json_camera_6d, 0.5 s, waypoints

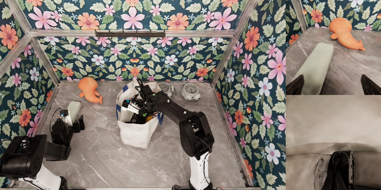R -61 151 877, -65 59 47, 19 -47 86, 4. L -393 129 939, -10 -55 83, 99 -8 7, 92. Camera 900, 0 -64 -77
{"right": {"position": [-0.061, 0.151, 0.877], "rotation": [-0.733, -0.650, -0.198, 0.187, -0.473, 0.861], "gripper": 0.004}, "left": {"position": [-0.393, 0.129, 0.939], "rotation": [-0.030, -0.832, -0.554, 0.994, -0.083, 0.071], "gripper": 0.092}}

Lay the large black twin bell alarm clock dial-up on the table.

{"right": {"position": [0.008, -0.011, 0.765], "rotation": [-0.454, -0.831, -0.321, 0.373, -0.504, 0.779], "gripper": 0.000}, "left": {"position": [-0.393, 0.129, 0.939], "rotation": [-0.030, -0.832, -0.554, 0.994, -0.083, 0.071], "gripper": 0.092}}
